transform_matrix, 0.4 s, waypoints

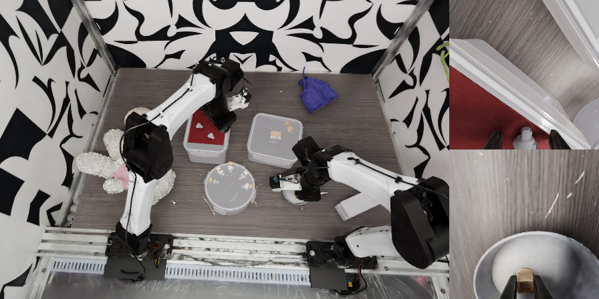R 182 -193 26, -4 10 -99, 100 1 -3, 12. L 375 69 125, 5 -7 -100, -79 -61 0, 40. Camera -99 29 843, 47 3 -88, 5 -100 -1
right matrix: -0.002 0.999 -0.035 0.182 0.995 0.006 0.097 -0.193 0.097 -0.035 -0.995 0.026; gripper: 0.012
left matrix: 0.610 -0.791 0.051 0.375 -0.788 -0.612 -0.073 0.069 0.089 0.004 -0.996 0.125; gripper: 0.040

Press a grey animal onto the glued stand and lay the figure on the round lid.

right matrix: -0.084 0.991 0.101 0.196 0.990 0.072 0.122 -0.187 0.114 0.110 -0.987 0.043; gripper: 0.000
left gripper: 0.000
